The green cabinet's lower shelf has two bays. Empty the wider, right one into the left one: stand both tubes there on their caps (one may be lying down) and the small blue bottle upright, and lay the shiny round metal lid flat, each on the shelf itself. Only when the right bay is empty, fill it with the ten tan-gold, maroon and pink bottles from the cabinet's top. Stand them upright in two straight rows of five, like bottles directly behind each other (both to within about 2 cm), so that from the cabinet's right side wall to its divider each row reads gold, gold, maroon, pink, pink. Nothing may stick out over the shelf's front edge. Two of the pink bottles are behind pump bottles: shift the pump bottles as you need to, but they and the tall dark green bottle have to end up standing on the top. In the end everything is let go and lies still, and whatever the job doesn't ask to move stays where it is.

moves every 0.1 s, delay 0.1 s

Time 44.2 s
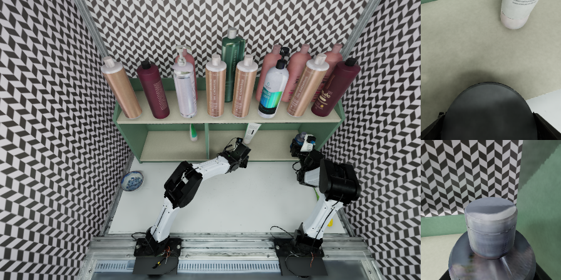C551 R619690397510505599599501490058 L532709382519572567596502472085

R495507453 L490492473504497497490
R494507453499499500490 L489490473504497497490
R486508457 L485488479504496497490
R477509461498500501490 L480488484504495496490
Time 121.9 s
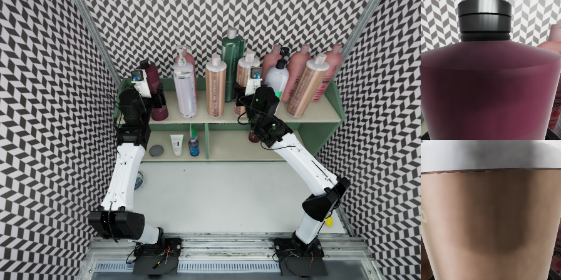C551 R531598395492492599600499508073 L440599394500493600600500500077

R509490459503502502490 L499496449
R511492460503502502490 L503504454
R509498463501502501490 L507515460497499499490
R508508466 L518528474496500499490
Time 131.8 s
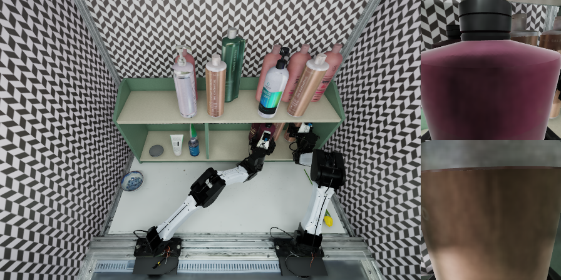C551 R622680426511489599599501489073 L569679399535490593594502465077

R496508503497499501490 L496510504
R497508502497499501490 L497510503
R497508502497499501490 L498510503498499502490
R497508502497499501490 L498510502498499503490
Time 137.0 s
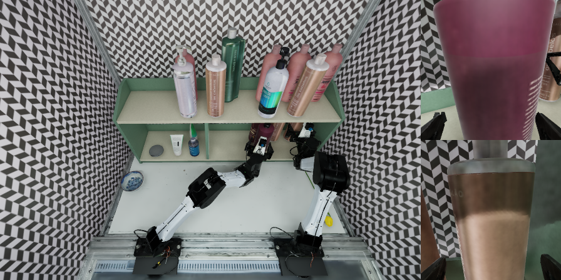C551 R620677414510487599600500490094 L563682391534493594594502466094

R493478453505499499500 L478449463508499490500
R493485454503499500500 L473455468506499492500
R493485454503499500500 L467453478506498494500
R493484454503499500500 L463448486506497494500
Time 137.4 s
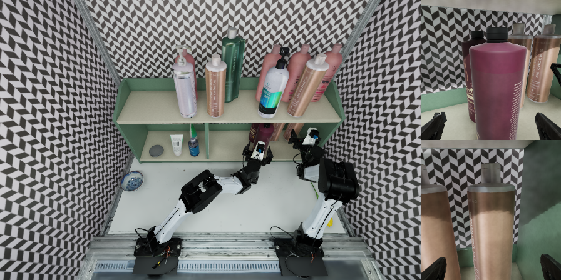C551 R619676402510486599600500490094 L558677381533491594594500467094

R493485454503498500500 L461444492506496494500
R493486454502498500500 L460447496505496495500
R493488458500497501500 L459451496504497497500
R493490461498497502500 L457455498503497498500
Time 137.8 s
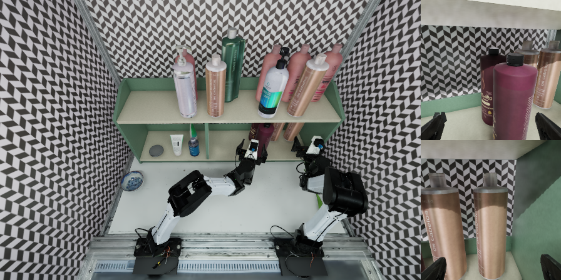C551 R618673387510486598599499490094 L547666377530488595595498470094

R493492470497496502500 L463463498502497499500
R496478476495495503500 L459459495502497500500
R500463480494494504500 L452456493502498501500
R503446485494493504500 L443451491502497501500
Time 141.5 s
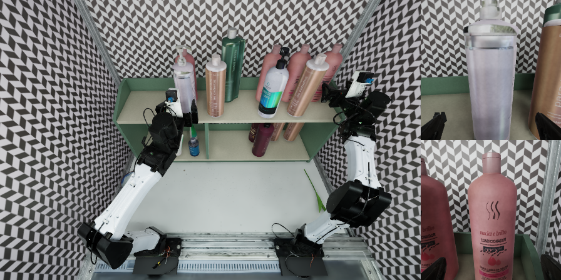C551 R623604403491487599600500509094 L470603378507491599600501493094

R500503501 L500489498503501499500
R501502501 L500492498
L500495499
L501498499
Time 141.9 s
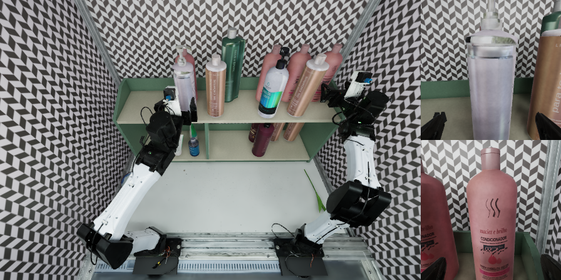C551 R623605403492488599600501508094 L470601377508489599600500492094

L501499500
hold
hold
hold
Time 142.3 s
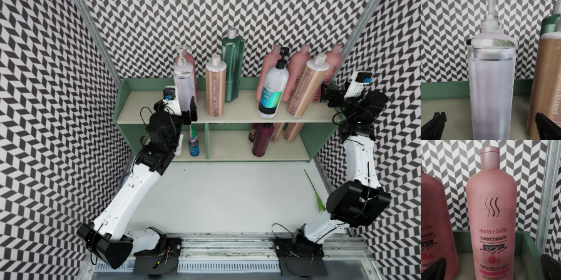C551 R623605403492489599600501508094 L470600377508488599600499492094

R499499514 L501500515
R498499528 L502500530
R498500538 L504501540
R499505537 L503503539
R501505527 L503502529
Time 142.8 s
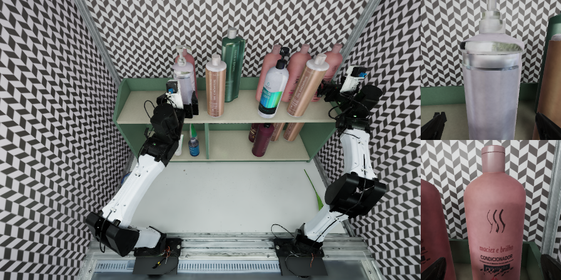C551 R622604414491487599600501510094 L471601388507489599600500493094

R502502521 L502497521
R501499517 L501495517
R501498515 L501496516
R500502514 L500499515
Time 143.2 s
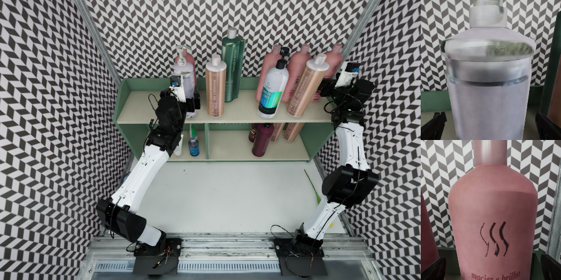C551 R622604420491487599600501509094 L472600394508488599600500492094

R501505512 L500502513
R501505511 L500501512
R502504508 L500501509
R501503508 L499501509
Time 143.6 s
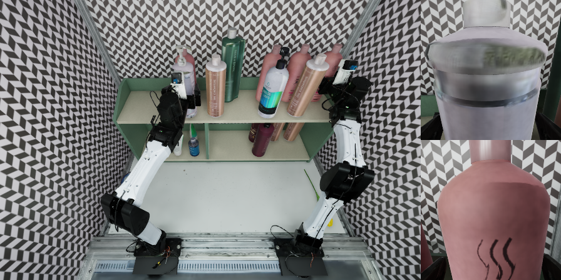C551 R621604424492488599600502509094 L473600398508488599600500492094

R501503508 L499502510
R500503508 L499502510
R501504506 L499503507
R501504504 L499503504
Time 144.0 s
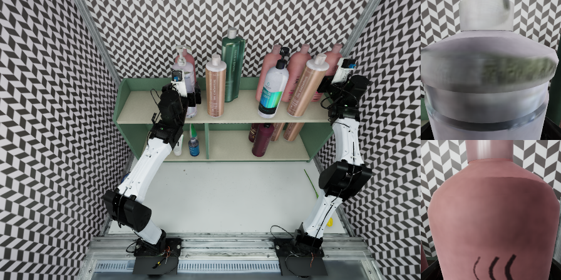C551 R621604426492487599600502509094 L473600400508488599600500492094

R502503502 L498503503
R501502501 L498503502
R501502501 L498503503
R501502501 L499503502
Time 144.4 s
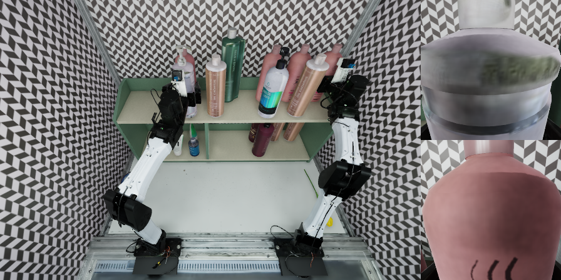C551 R621605426492488599600502508094 L472600401508488599600500492094

R501502501 L500502502
R501502501 L500502501
hold
hold
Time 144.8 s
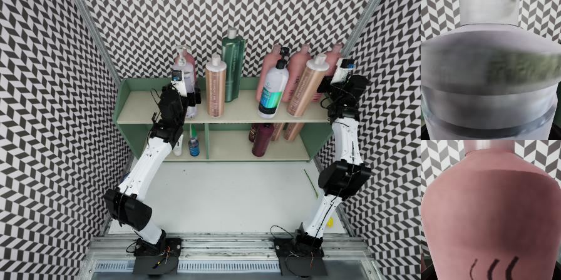C551 R621605427492488599600501508094 L472600401508488599600499492094

hold
hold
R500500500500500500460 L500501500500500500460
R500500500500500500460 L500501500500500500460
R500500500500499500460 L500501500500500500460
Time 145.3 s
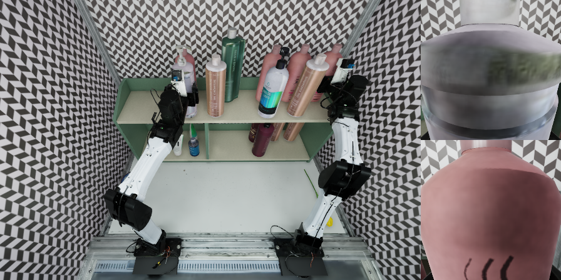C551 R622605427493488599600501507080 L472600401508488599600499492076

R499500500500499500460 L500501500500500500460
R499500500500499500460 L500501500500500500460
R499486500504499500490 L500487500
R499472499508499501490 L500473499
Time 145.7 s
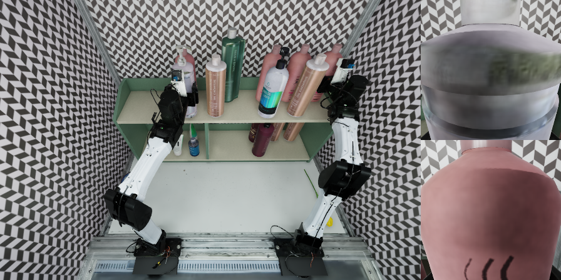C551 R622605427493489599600501507080 L472600401508488599600499492075

R499472499508499501490 L500474499
R498473495508500500490 L499475495503500500490
R497473491508500500490 L497475491506500498490
R497473490508500500490 L497475490507500498490
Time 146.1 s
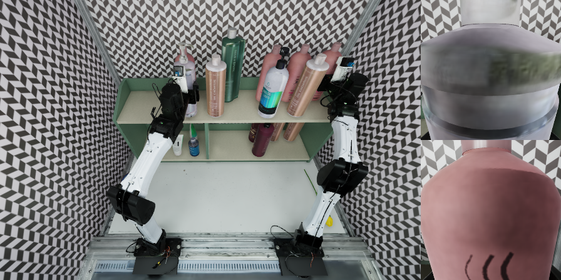C551 R622605429492489599600502508080 L473600403508494599600501492075

R497473490508500500490 L497475490507500498490
R497473490508500500490 L497475490507500498490
R497474490508500500490 L497476490507500498490
R497474490508500499490 L497476491507500498490
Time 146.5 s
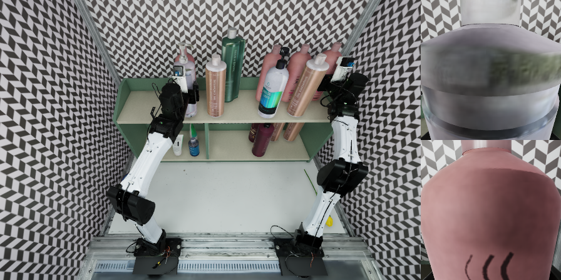C551 R622605429492489599600502508080 L473600403508495600600501492075

R497475491508500499490 L497476491507500498490
R497475491508499499490 L497477492507500498490
R496475491508499498490 L498477492508500498490
R496476491507499497490 L498478492508500498490
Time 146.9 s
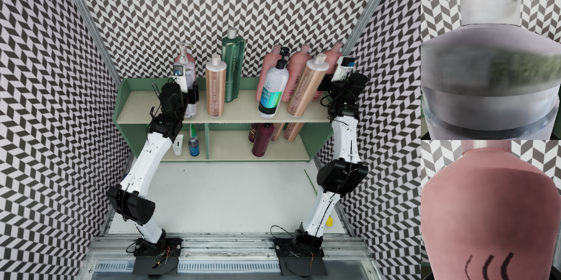C551 R623605429493489599600505508080 L473600403508496600600501492075

R496477491507500496490 L498478493508500498490
R497477491507500496490 L498478493508500498490
R498480492507500496490 L498479493507500498490
R498482493506500496490 L498480493507500497490
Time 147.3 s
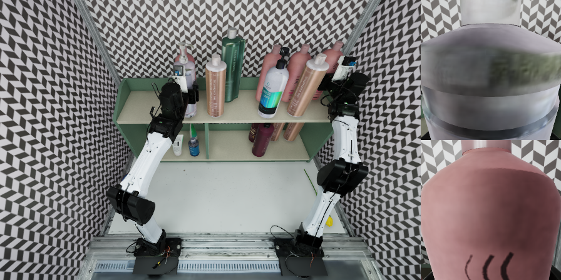C551 R622603429492487599600505509080 L473600403508495600600502492075

R498483493506501497490 L498481493507500497490
R499486494504501497490 L497483494506500498490
R499488495504501498490 L497485494505500498490
R499490495503501499490 L498487495504500498490
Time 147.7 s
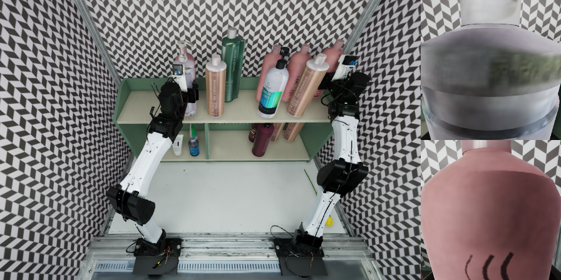C551 R622602428492485599600503509080 L473598403508493599600501492075

R500491495 L499488495504500498490
R500491495 L499489496503500498490
R499492496 L498492497503500499490
R499492496 L499494499
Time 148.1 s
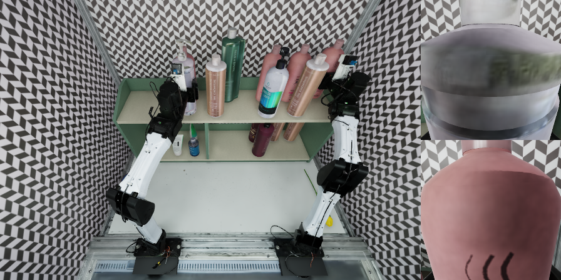C551 R622601428492485598600502509080 L472596402508491599600501492075

R500492496 L500497500
R499492496
R499492496 L501500502
R499494497
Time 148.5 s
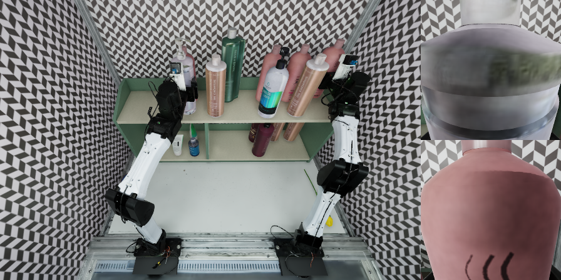C551 R622600428492484598600502508080 L472595401508490599600500492075

R499496499
R500500501
R501502502
R501503502
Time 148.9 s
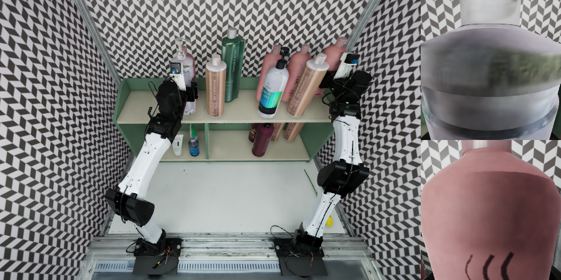C551 R622599427492483598600502508080 L472595401508490599600500492075

R501503502
R501503502
R501503502
R501503502
R501502502
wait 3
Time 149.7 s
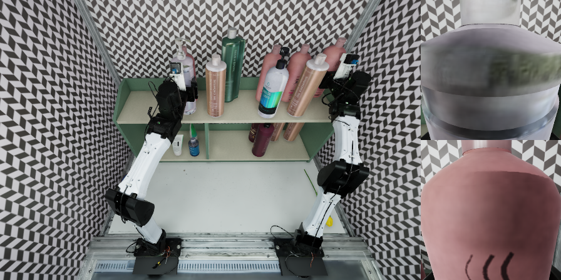C551 R622599427492484598600502508080 L472595401508490599600500492075

R503502491
R506504481500500499490
R504500467
R503485454504499498490
R503476447506498497490 L500498501
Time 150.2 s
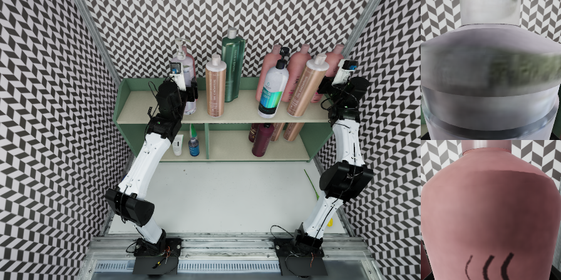C551 R622605423493487599600503508080 L472595401508490599600500492075

R503477447506498497490 L500498501
R501480448506497498490 L500497501
R498487451504497498490 L501497500
R498493453502496499490 L501497500
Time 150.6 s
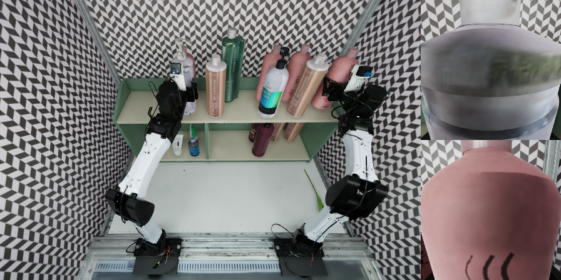C551 R624601406494485599600502506080 L472595401508491599600501492075

R499497456501496499490 L500497500
R501501458501496500490 L499496500
R502503458500497500490 L500495500
R502503459500497501490 L500495500
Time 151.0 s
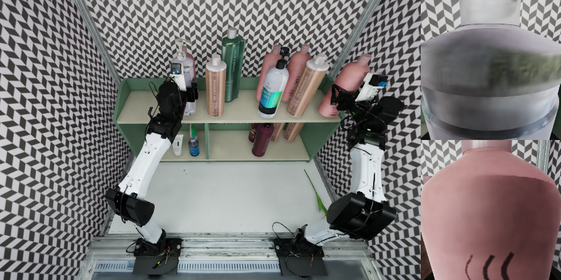C551 R625599388493483598600500507080 L472596401508491599600501492075

R501503460499497501490 L500495500
R498506461499498501490 L500495500
R495511463499500502490 L500495500
R485523476498501503490 L500495500
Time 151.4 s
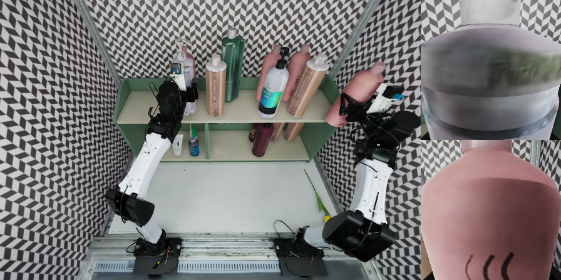C551 R624598373494481598600499506080 L472596401508491599600501492075

R478532489497502504490 L500495500
R478537500496504504490 L500495500
R479540508495506504490 L500495500
R483540511495509503490 L500495500
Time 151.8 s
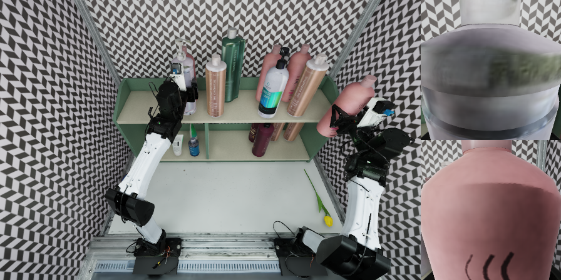C551 R612604366493480598600501508080 L472596401508491599600501492075

R485538511495511503490 L500495500
R484537510496511502490 L500495499
R483534509497511501490 L500494499
R482531508497511500490 L499493498
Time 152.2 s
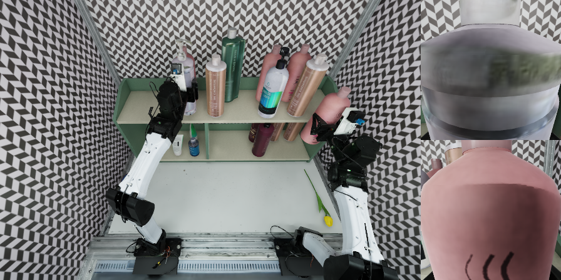C551 R601616367497484599600503503080 L472596402508491599600501492075

R481528508498511500490 L499493499
R479526508500511499490 L499494498
R479524507501511499490 L500494498
R479524508500510499490 L495496499
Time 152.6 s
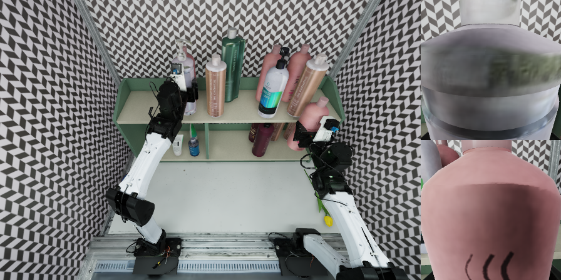C551 R591625368501488599600503499080 L472596402508491599600501492075

R480524509500510499490 L491498499501500499490
R480523510500509499490 L488501499
R477525511500509499490 L483501498500499499490
R473529512499508499490 L480501497
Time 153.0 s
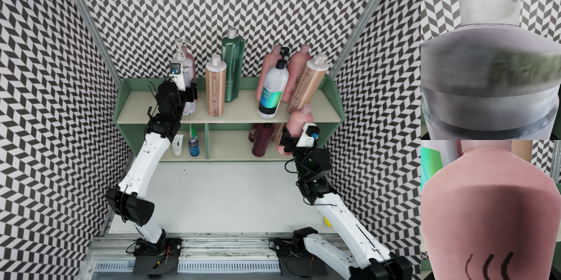C551 R581633367507488599600502493080 L470597403509492599600501492075

R470532511499507498490 L478499494500498499490
R469533509498507498490 L478496492
R469532508499507498490 L477494490
R469531507499507499490 L477491487501499499490
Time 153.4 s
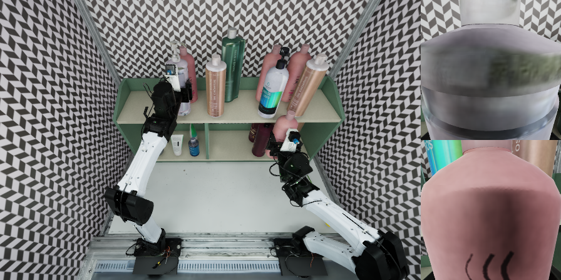C551 R571641368511490599599501489080 L465599405507493600600502493075

R468531506499506499490 L477490485
R466533506498506498490 L477489484501499498490
R465535505498505498490 L477490484
R462536506497505497490 L477491485501499498490
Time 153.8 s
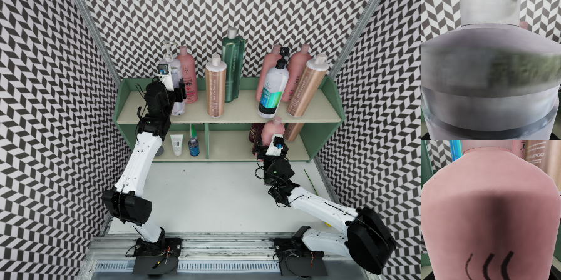C551 R559649368517489598599503483080 L458598405505493600600502495075

R460535506497504497490 L478493486500498498490
R459533506497504497490 L479494487
R458530507498503497490 L479494487500499498490
R457528507498502497490 L479494486501499497490
